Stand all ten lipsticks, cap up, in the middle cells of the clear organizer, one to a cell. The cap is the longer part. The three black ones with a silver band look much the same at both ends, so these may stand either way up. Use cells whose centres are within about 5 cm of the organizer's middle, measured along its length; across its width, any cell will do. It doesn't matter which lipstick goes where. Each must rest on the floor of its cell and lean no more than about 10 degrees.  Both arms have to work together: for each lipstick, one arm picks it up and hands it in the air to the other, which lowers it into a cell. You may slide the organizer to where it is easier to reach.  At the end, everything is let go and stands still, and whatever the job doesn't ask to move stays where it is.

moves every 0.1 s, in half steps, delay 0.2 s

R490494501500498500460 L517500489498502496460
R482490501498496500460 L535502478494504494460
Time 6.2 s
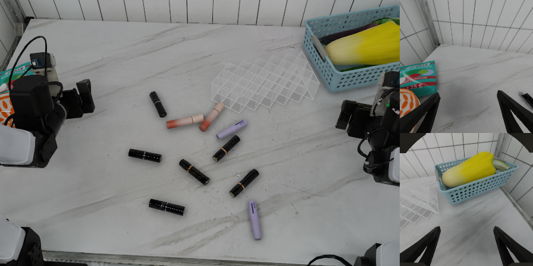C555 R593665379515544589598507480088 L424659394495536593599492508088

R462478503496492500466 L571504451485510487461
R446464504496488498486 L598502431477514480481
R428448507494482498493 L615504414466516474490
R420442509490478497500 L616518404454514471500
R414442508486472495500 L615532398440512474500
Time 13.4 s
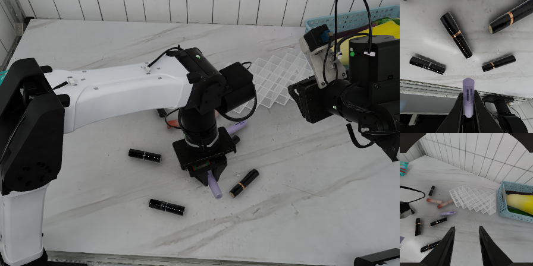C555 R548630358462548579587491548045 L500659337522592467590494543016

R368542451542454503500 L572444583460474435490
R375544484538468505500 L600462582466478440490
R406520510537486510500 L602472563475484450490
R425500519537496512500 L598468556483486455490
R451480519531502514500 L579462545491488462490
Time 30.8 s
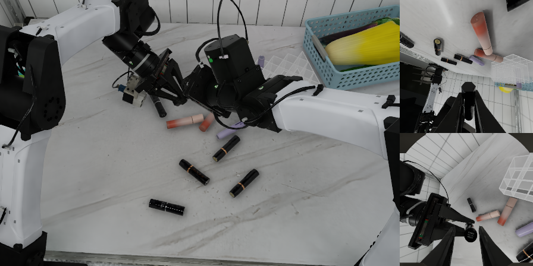C555 R495647378452559565574567494037 L493653379569565469525518595019

R500504500500500498482
R498500500500498500492
R498500500500498500492
R498500500500498500493
L502500500500500500525
L502500500500500500525
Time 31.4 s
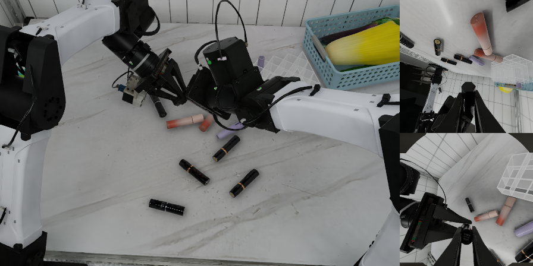C555 R495648378452560565574566494020 L493653379569565469525518595023

L502500500500500500518
R498496498
R498494500
R500496500
R500494500 L484486507
R500496500 L467472514
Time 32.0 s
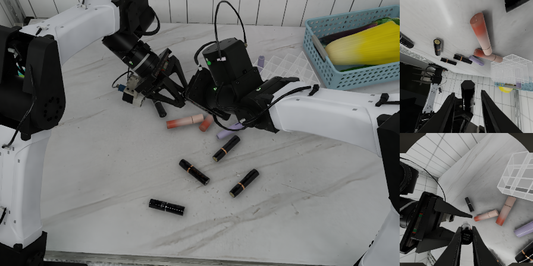C555 R495648378452560564575566494020 L493653379569565469525518595043

R516480503 L448480530517514511500
R530466504502500496490 L432496535534528524500
R561456536507496480490 L436524528545546537500
R587442568514494465490 L443542518549556545500
R601438601518486447490 L447552516551564549500
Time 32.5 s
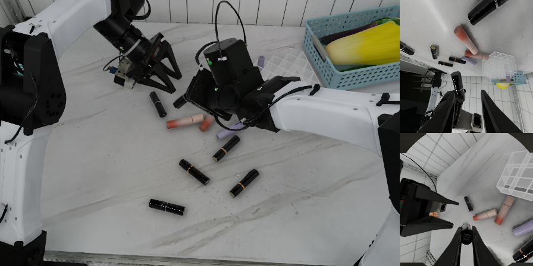C555 R497649379454563562577563494020 L486649388563574477532503595043

R602458609517480431490 L451556517552570553500
R597494606507472419490 L457554519550574555500
R599524596496470412490 L458554525548574555500
R596534582491472420490 L456552527542568553500
R591532572489474431490 L456550533537564550500
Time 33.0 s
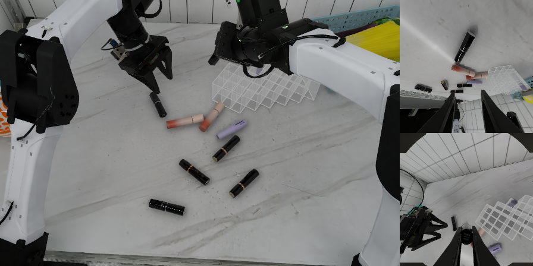C555 R515637404470567568594534509020 L479658392531594486567489574043

R569540543491480449490 L462548533531554542500
R550548525489484461490 L466550528524546536500
R530550504490490475490 L475546518516532527500
R516542501495494484490 L483540513511522521500
R510522501497498492490 L489526511507514514500
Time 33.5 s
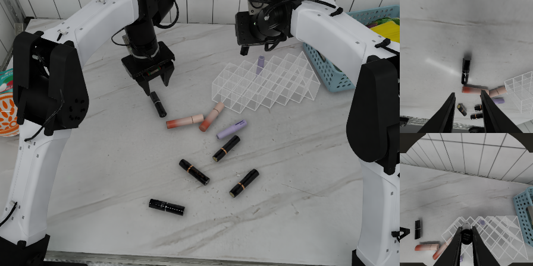C555 R528645415484577562598505520020 L474666396506600497587496549043

R508514501 L492518507505510510500
R508508501 L494514502503508508500
R508508501 L494512500502506506500
R508510501 L496510500500504506500
R508510501 L496510498500504506500
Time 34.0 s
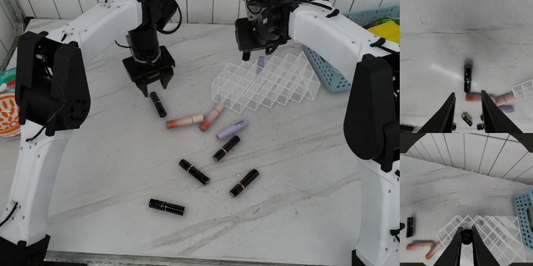C555 R528646415484577561597503522020 L473668397502600500590498544043

R506508502 L496506498
R504508500 L498504498
R504508500
R502506500
R502504500
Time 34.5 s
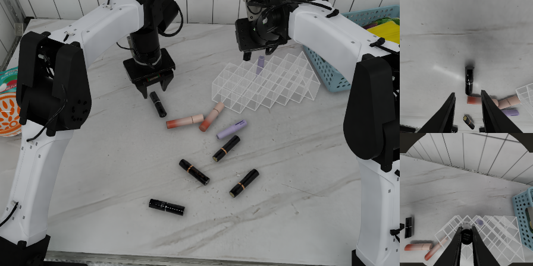C555 R529647415485577562598502521020 L473669397500600500590500543043

R500504498
hold
hold
hold
hold
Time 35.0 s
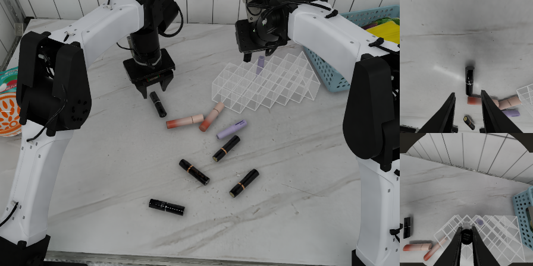C555 R529648415486578561598501521020 L473670397500600500590501543043

hold
R500496502502502500490 L502506504
R502496504504502498490 L503514508
R502496504 L503530510
R502494504 L503544510500498498500
R500496504 L500552506
R500500504 L500552506
R500506504500500500490 L503544508
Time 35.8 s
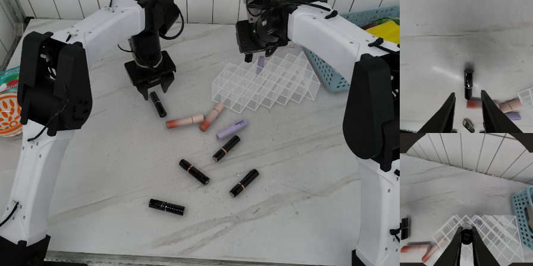C555 R530648415487578562598500520020 L473674398499600500590501543043

R500514504 L505536510
R498518502496500498490 L503528508
R498524502 L503524508
R498526502494500498490 L502518506
R500524502 L502512504
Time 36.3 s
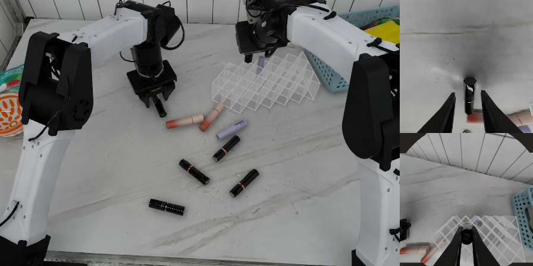C555 R529650415487578561598500520020 L473680398500600500590500543043

R500526502494500498490 L500510502
R500528500494500498490 L500508500
R498532502494500498490 L500508500
R498534502494500498490 L500508500
R498538504498500500490 L500508498
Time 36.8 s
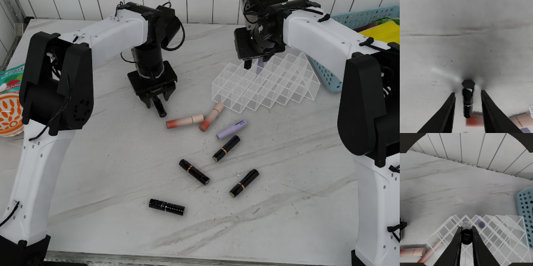C555 R529656415488581558598499520020 L473680399500600501590499543043

R498542504 L500506500
R498542502504498502490 L502502500498500500468
R496540502506498502490 L502500500500500500468
R496530502506498502490 L500500498498500500482
R496516504506498502490 L498502496498498502492
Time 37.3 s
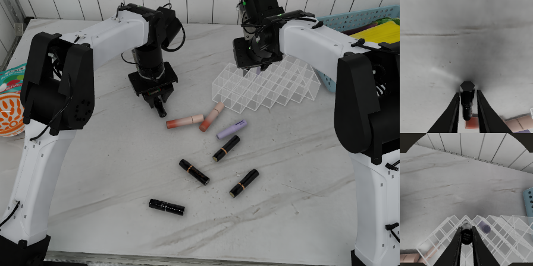C555 R529664415488581558598500520020 L474681399501600501590499543020

R498504506 L498502496498500502492
L498502496498500502492
L496502496
L496502496
L498502496
